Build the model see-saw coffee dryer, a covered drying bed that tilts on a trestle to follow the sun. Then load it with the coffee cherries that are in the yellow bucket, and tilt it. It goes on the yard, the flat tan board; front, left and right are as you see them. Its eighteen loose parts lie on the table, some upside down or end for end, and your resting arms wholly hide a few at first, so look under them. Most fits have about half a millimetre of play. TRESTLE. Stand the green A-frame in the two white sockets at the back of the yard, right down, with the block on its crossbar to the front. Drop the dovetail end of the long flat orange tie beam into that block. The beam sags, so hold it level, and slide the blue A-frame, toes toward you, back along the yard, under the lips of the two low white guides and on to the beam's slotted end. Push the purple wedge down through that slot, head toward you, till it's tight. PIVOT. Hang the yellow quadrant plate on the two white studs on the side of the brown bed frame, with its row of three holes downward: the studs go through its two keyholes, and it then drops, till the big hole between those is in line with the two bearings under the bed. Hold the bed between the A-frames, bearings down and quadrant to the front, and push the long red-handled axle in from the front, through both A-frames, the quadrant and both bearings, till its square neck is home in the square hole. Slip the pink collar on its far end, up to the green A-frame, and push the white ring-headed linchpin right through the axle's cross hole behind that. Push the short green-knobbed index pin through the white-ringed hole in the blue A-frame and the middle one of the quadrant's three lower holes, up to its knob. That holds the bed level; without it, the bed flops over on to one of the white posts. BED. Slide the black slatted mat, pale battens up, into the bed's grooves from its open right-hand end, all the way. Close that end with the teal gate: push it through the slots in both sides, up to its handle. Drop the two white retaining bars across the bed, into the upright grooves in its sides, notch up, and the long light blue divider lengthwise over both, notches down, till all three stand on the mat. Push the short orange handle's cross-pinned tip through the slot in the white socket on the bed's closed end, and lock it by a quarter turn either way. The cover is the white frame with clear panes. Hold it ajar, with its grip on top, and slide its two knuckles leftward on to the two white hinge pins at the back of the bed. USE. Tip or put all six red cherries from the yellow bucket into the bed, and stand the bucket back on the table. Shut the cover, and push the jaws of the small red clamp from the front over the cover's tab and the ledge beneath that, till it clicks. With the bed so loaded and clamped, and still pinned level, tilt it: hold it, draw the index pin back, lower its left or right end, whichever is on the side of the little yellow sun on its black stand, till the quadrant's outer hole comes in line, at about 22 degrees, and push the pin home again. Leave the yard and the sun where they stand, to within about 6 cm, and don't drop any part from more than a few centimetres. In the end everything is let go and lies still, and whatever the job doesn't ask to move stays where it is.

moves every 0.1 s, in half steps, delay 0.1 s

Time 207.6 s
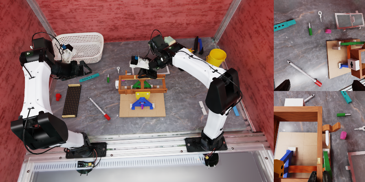C560 R494665368435576499497498600007 L430649361542582540590457493088

hold
hold
hold
R500504500
